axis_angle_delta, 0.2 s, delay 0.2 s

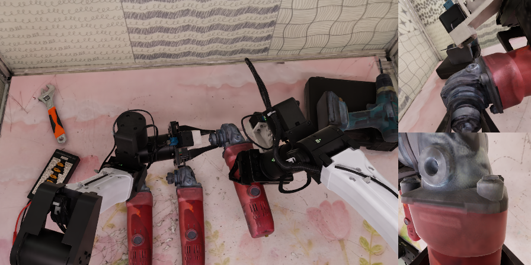R 348 -43 149, 10 48 -87, 18 -87 -45, 66. L 431 33 152, 22 -97 -9, -92 -18 -36, 29. Camera 59 60 899, 46 0 -89, 0 -100 0

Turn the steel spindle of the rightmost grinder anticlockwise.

right position: 0.0 0.0 0.0; gripper: 2.5
left position: 0.0 0.0 -0.1; rotation: -0.22 0.97 0.08 59.0; gripper: 0.0
